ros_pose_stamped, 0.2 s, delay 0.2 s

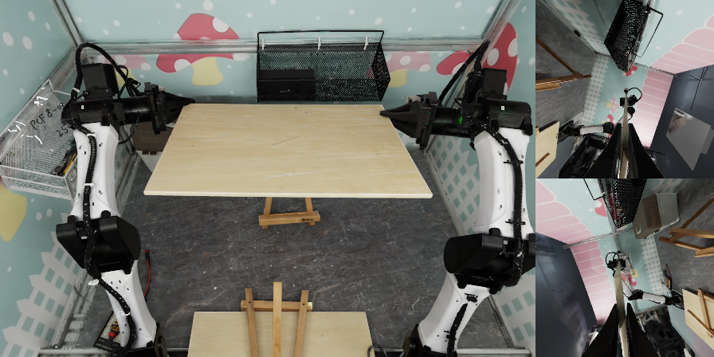R 408 -213 447, 32 94 -16, -28 -7 -96, 11. L 467 224 432, 34 -93 -12, 27 -2 96, 9. Camera -122 44 880, 64 0 -77, 0 -100 0
right_pose: {position: {x: 0.4079, y: -0.2131, z: 0.4467}, orientation: {x: -0.731, y: 0.213, z: -0.027, w: 0.647}}
right_gripper: {position: 0.0110}
left_pose: {position: {x: 0.4670, y: 0.2241, z: 0.4323}, orientation: {x: 0.714, y: 0.218, z: 0.033, w: 0.664}}
left_gripper: {position: 0.0093}

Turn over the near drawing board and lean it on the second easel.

right_pose: {position: {x: 0.3695, y: -0.2059, z: 0.4315}, orientation: {x: -0.699, y: 0.313, z: 0.085, w: 0.638}}
right_gripper: {position: 0.0058}
left_pose: {position: {x: 0.4288, y: 0.2139, z: 0.3973}, orientation: {x: 0.697, y: 0.312, z: -0.081, w: 0.640}}
left_gripper: {position: 0.0042}
